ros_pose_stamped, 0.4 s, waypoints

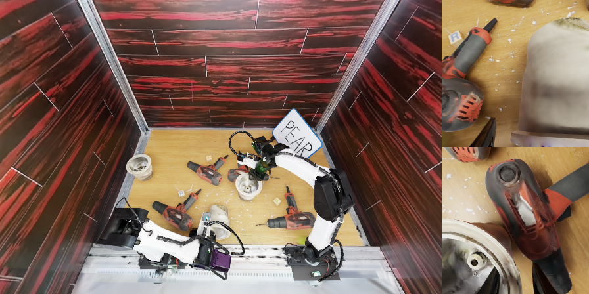R 332 -89 100, 12 29 -95, 87 -49 -4, 34. L 91 144 67, 71 3 -70, -13 -98 -17, 40. Camera -134 62 897, 63 0 -78, 0 -100 -1
right_pose: {position: {x: 0.3323, y: -0.0885, z: 0.0998}, orientation: {x: -0.855, y: -0.494, z: -0.125, w: 0.098}}
right_gripper: {position: 0.0340}
left_pose: {position: {x: 0.0906, y: 0.1438, z: 0.0667}, orientation: {x: -0.918, y: 0.093, z: -0.381, w: 0.056}}
left_gripper: {position: 0.0402}

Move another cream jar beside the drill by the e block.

right_pose: {position: {x: 0.3434, y: -0.0867, z: 0.0998}, orientation: {x: -0.850, y: -0.497, z: -0.150, w: 0.086}}
right_gripper: {position: 0.0343}
left_pose: {position: {x: 0.0937, y: 0.1389, z: 0.0677}, orientation: {x: -0.918, y: 0.087, z: -0.384, w: 0.039}}
left_gripper: {position: 0.0407}
